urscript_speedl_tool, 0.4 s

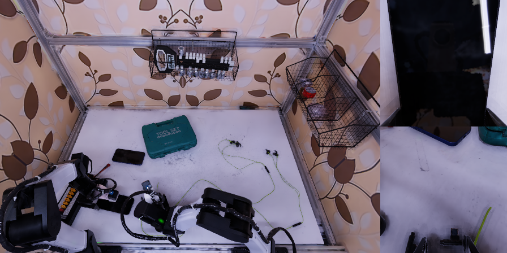R -166 874 340, -39 55 74, 89 0 46, 29. L -371 876 328, 17 98 -4, -21 0 -98, 71. Camera 890, 0 77 64, 100 0 0

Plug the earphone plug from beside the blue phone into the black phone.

speedl(in_tool([-0.009, -0.002, 0.007, 0.00, 0.00, 0.00]), a=5) # right
rq_move(177) # right
speedl(in_tool([0.000, 0.000, 0.000, 0.00, 0.00, 0.00]), a=5) # left
rq_move(170) # left
